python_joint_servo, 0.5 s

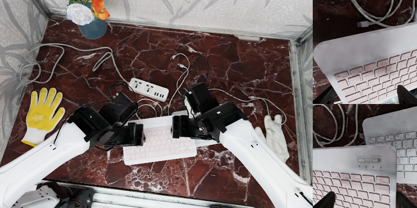R joints 33 100 75 -58 -14 29, 264 -81 102, -2 28 -96, 10 -95 -28, 80. L joints -36 89 62 -54 16 -45, 215 92 100, -3 -31 -95, 13 -94 31, 80. Camera 141 2 777, 29 3 -96, 12 -99 0
right.servo_j([0.574, 1.742, 1.306, -1.005, -0.248, 0.498])
right.gripper.move(0.080)
left.servo_j([-0.625, 1.545, 1.083, -0.937, 0.275, -0.783])
left.gripper.move(0.080)

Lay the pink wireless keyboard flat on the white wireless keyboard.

right.servo_j([0.388, 1.727, 1.307, -1.099, -0.419, 0.188])
left.servo_j([-0.747, 1.734, 1.313, -0.800, 0.234, -0.963])
left.gripper.move(0.079)
